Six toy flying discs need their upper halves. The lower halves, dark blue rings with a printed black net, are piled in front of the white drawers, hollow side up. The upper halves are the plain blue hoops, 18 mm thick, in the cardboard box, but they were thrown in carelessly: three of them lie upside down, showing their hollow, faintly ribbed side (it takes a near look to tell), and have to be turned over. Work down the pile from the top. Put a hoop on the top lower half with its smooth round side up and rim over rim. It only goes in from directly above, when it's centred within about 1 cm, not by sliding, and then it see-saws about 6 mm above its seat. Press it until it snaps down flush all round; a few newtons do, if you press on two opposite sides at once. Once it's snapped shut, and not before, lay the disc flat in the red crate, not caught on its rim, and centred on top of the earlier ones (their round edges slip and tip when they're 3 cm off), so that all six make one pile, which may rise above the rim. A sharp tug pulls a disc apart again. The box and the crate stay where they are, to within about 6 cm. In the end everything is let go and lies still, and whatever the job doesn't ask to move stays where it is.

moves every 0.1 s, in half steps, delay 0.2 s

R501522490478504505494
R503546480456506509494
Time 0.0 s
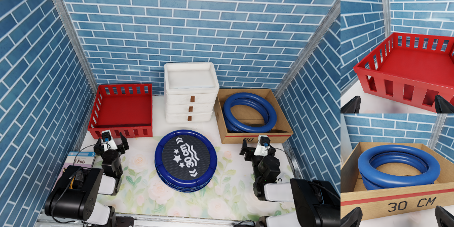C552 R610688355520516597598491481089 L435688360469513594595500531089

R509520485443512516487
R516494495435516520487
R536478524430518527487
R553490537422520531487
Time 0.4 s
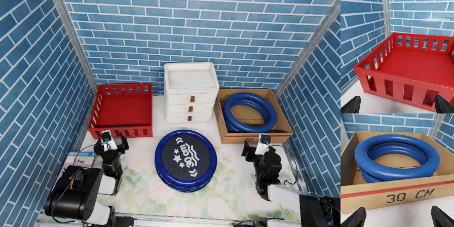C552 R611687354522529593598492480076 L435688360469513594595500531089

R580522559416522534489
R587540572414520536494
R585540577424518533500
R575526573436516530500
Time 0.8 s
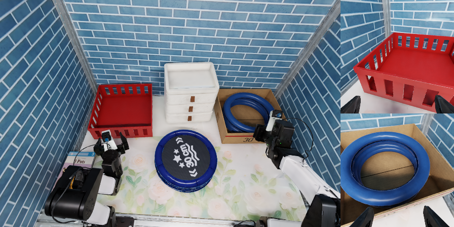C552 R623676369527556579595496470060 L435688360469513594595500531089

R554508559459510521500
R539496548475508514500
R515504515483504511500
R502506502489502509500
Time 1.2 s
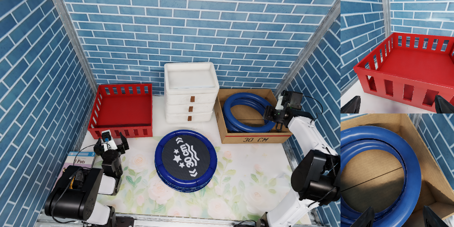C552 R638676387526576559592498462059 L435688360469513594595500531089

R493512490492500507500
R495508492494500506500
R496504496
R498504498
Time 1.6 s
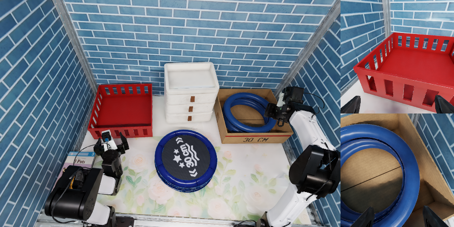C552 R639676388525579556592498461059 L435688360469513594595500531089

hold
hold
hold
hold
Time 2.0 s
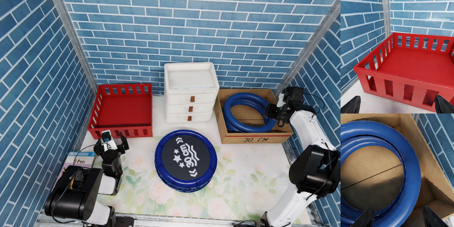C552 R638676387524580555592499461059 L435688360469513594595500531089

hold
hold
R510504505499502492514
R521510513499502484514
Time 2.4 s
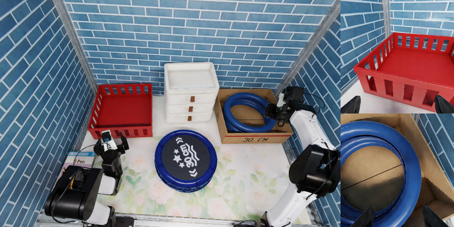C552 R638677387523580555592500461059 L435688360469513594595500531089

R534526522496502474508
R544536531494504464500
R551546539493502458500
R551550543491502456500
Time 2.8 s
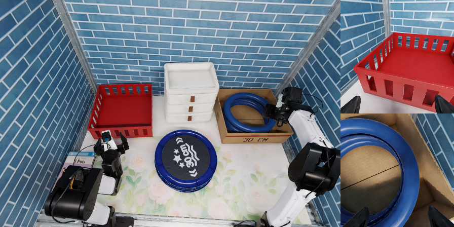C552 R642681389529580552591493460072 L435688360469513594595500531089

R541542541494500462500
R533532540496500468500
R526518534498498474500
R522510531501498480500
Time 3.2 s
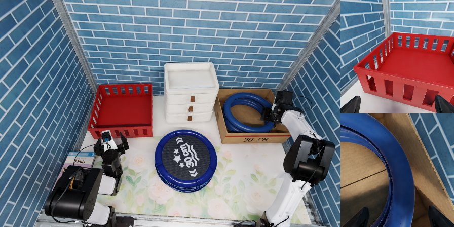C552 R648693394540579546589478460072 L435688360469513594595500531089

R516504525503498484500
R511504519501498488500
R509502515501500490500
R509502513501500490500
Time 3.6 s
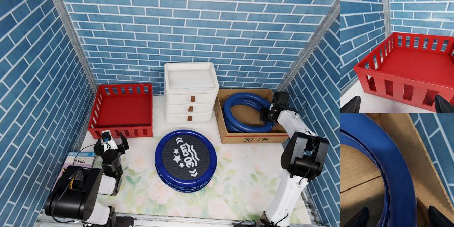C552 R650696397544577546588473461072 L435688360469513594595500531089

R509500509501500492500
R507498508501500492500
R507496508501500492500
R507494508501500492500
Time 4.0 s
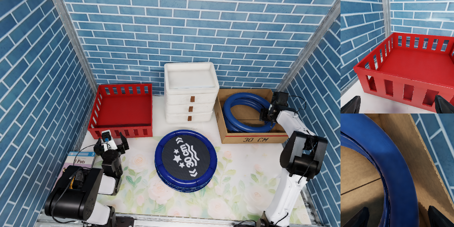C552 R650697398544577546588473461072 L435688360469513594595500531089

R506494506501500492500
R504494506501500492500
R504496504500500494500
hold
R498500502500498498460
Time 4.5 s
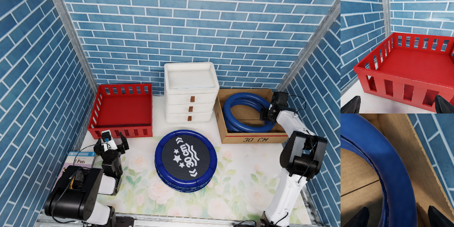C552 R651696398546576546587471461072 L435688360469513594595500531089

R496500502500498498460
R496500500500498500470
R496502500500500500490
R498502498500500500490
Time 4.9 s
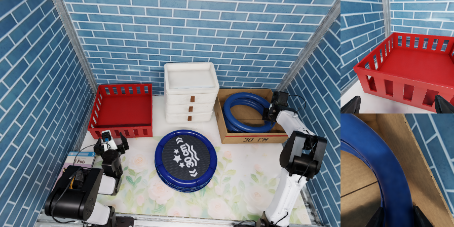C552 R652696399547575546587470461034 L435688360469513594595500531089

R498502498500500500491
R498502496
R498502496
R500498494498500502490
R502492494
R502482496
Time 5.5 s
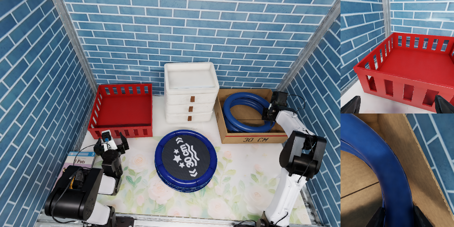C552 R651696399547575547587469461034 L435688360469513594595500531089

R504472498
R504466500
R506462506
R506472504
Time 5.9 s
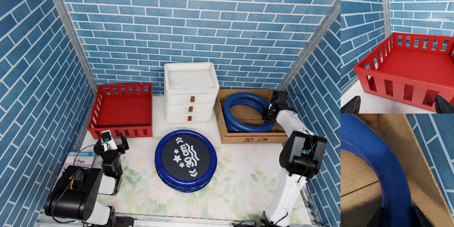C552 R651695399547575546587469462034 L435688360469513594595500531089

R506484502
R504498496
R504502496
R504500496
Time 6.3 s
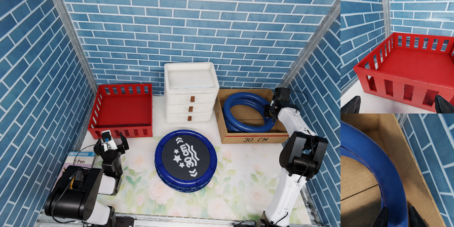C552 R652691400547574547587469462024 L435688360469513594595500531089

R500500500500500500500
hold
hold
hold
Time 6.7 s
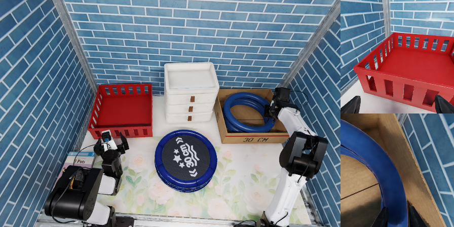C552 R652691400547575547587469462024 L435688360469513594595500531089

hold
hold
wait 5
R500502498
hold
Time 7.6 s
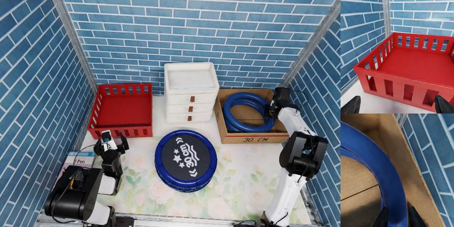C552 R652691400547574547587469462024 L435688360469513594595500531088

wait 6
R500500498498500500538
R500500498498500500538
R500500498500500500521
hold
R500502498
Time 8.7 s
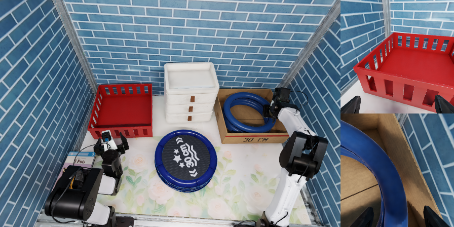C552 R652691400547574547587469462061 L435688360469513594595500531088

hold
R500506500
R500510500
R498516498
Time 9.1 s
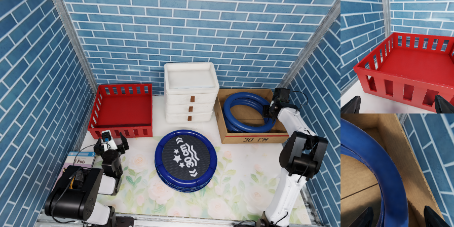C552 R651692400547575547587469462061 L435688360469513594595500531088

R498518498
R498516500504502500500
R500508504
R503498510506502500500
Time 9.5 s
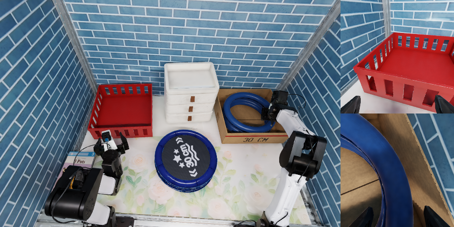C552 R651697398547577544587469463061 L435688360469513594595500531088

R503498510
R503498510
R505500510
R503500510
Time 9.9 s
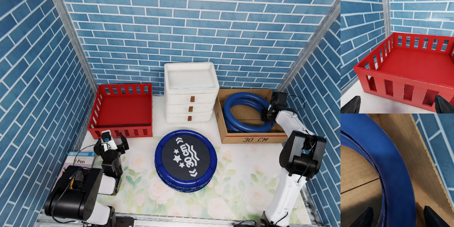C552 R651697398547576545587469462061 L435688360469513594595500531088

R505500508
R505500508
R503500508
R503500508
R503500508
R502500506
R502496504
R502492504
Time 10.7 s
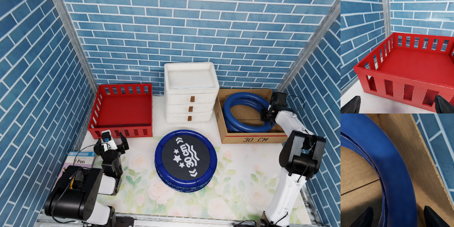C552 R651698398547576545587469462061 L435688360469513594595500531088

R502492504
R502494502
R500494502
hold
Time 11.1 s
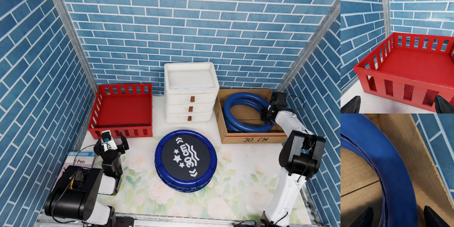C552 R651698399547575546587469461061 L435688360469513594595500531088

hold
R500500498500500500463
R500500498498500500463
R500500498498500500479
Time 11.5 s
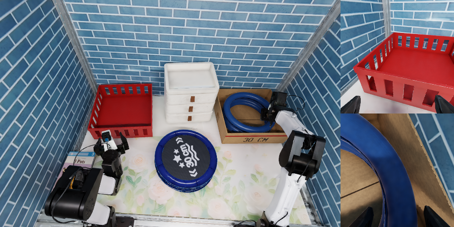C552 R651697399547575546587469461045 L435688360469513594595500531088

R500500498498500500489
R500500498498500500489
R500502500500500500489
R500502498
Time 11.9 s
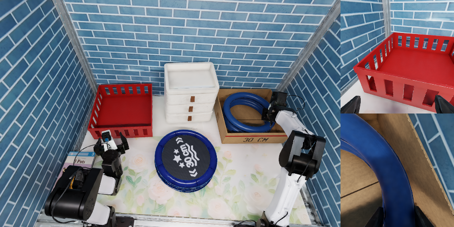C552 R651697399547575546587469461035 L435688360469513594595500531088

R500502498498500500490
R500498498
R500492496
R502484498
R504474500
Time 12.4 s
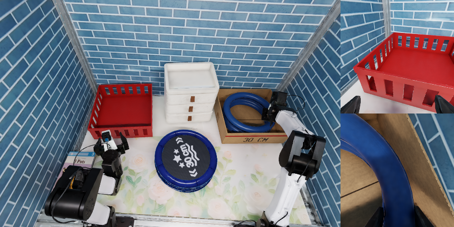C552 R651697399547576545587469461035 L435688360469513594595500531088

R504468504
R504468506
R502480504
R500494500
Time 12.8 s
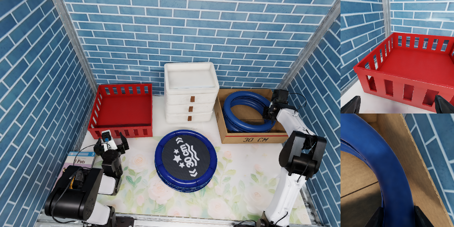C552 R652693400547575546587469461035 L435688360469513594595500531088

hold
hold
hold
R500496502
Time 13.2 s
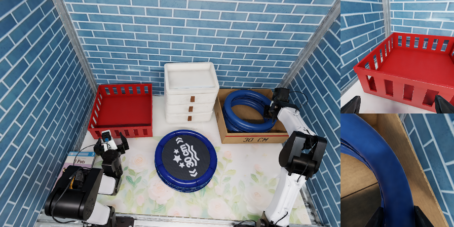C552 R652692400547576545587469461035 L435688360469513594595500531088

R500496502
R500496502
R500496502
R500496502
R500496502
R500496502
R500496502
R500492500 L500512494490502501461
R500488496498500502490 L501524488480504499461
R498468496 L505520478472504500480
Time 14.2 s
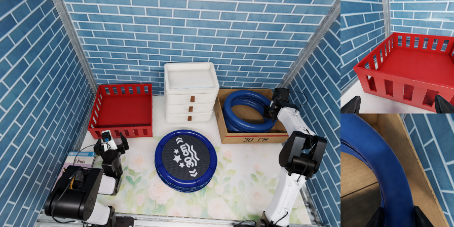C552 R652692399547576545587469462035 L435688360469514594595501531079

R496450496 L506516472468504500500
R489436489500498500490 L512512465464504498500
R482432477500496500490 L522514465460506497500
R468434446500494500490 L536502464460506497500
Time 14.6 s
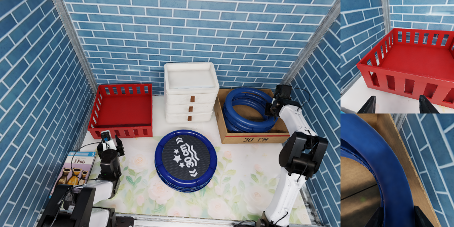C552 R652687400547575546587469461035 L435686357470520593595503530050

R457418425506492500490 L546496461458506497500
R437422394508488499490 L556492462458504497500
R424434383510486499490 L556492462460502499500
R410460378508484499490 L564498464460500499500
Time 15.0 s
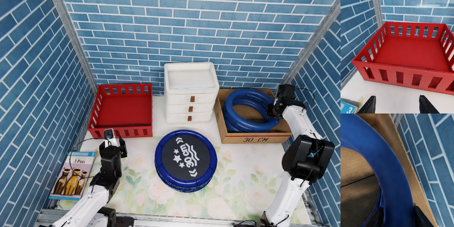C552 R649681392546577544587468463035 L443681353478532592597504522050

R404480378506484502490 L566498464462500498500
R391492391506486502490 L568496465462500498500
R379498402506490502490 L566494468462502500500
R365502421506492502490 L564492468462502500465
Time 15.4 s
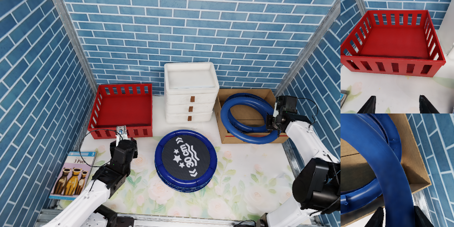C552 R635676370544577547590467470035 L458677350487548587599504513050

R361508427506496504490 L564492466460504501465
R361516429502500504490 L560490466460504501482
R363522423500502502490 L560490466458508499500
R365524423500502502490 L560490466458510499500
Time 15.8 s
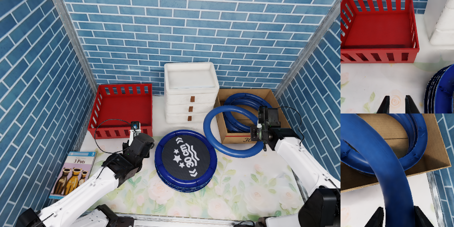C552 R608676358537575554593468480035 L474674347494564577600505504016

R370524418500504500490 L562490468456510499500
R375522420500504500490 L556492470460510499500
R377520424500504500490 L550494473464510498500
R392522435498502498490 L536494474470508500500
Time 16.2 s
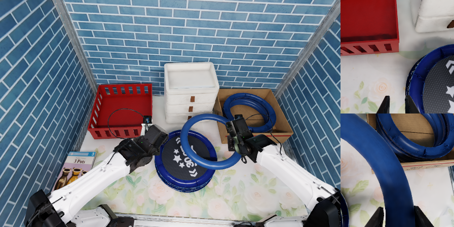C552 R584679349532576557594469488035 L484671345500575566600503498016

R402518446500502496490 L533492478476506500500
R433508462502504498490 L523492484482504501500
R456500473502504498490 L517494489488502501500
R487496485502506496490 L507496491492500501500
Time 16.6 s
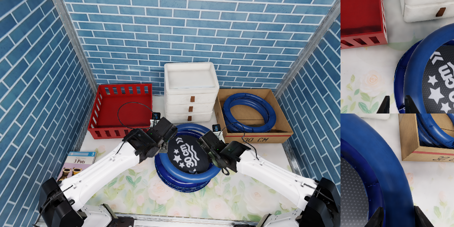C552 R560683340527577558595470496035 L492669344504583555600500492016

R505496492502506496490 L501496492
R514498493502506494490 L500496494
R513498491502506494490 L500494496
R513498491502504494490 L500494496
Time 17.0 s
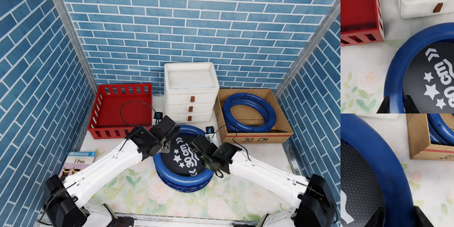C552 R557683339526577558595471496035 L493669343505585553600499492016

R514498493502504494490 L500494496
R510498493502502494490 L498496496
R508500493
R506500496
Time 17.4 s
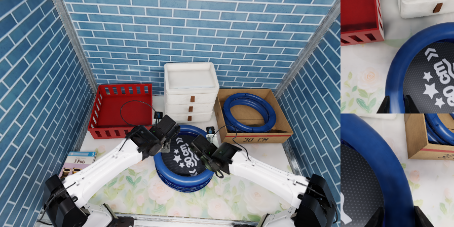C552 R558683338529576558595469494035 L493668343505585552600499492016

R504502498
R504502498
R504502498
R502502498
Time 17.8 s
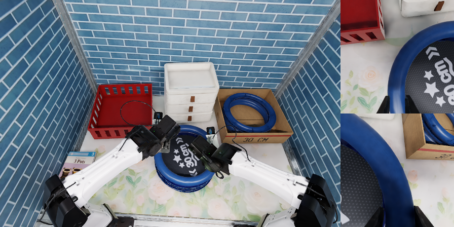C552 R558682338530575559594468493035 L493668343504586552600500492016

hold
hold
hold
hold
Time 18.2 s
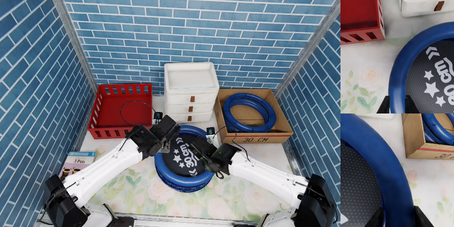C552 R558683338530575559594467493035 L493668343504585552600500492016

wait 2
R498504506500500504490 L502502500498502500500
R495510510 L502506498494502500500
R495524516502500506490 L502512496488502501500
R493534518503498508490 L500518494484502501500
R497544518 L497524492478502503500
R495546518498498504490 L495528492476502504500
R493540514 L494530494474502502500
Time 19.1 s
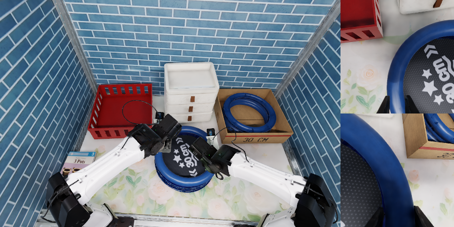C552 R559687338530575559595468492035 L495670342505588547600499491016

R491536509 L493530492472502502500
R492530505494498502516 L493530490472504502500
R492524503494498500516 L495528490472504502500
R492522501490496501512 L493530488472504504500
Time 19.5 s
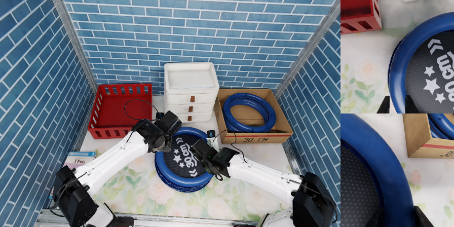C552 R560690339530575560595469492038 L494674343504593537600499493016

R496524494486496501500 L493528490472504504500
R497518486472498504500 L493528488472504502500
R499512478460498509500 L493528488472504502500
R494494474447500516500 L493528488472504502500
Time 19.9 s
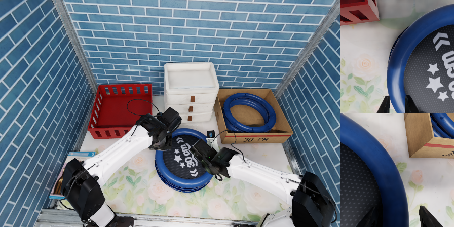C552 R559691339528576558595470493050 L495677343503597526600499493016

R492484468435502524500 L493528488470504502500
R490484467426502529466 L493528488470504502500
R490490463420502533466 L491528487470504502500
R488504465422502533482 L493528486472504502500
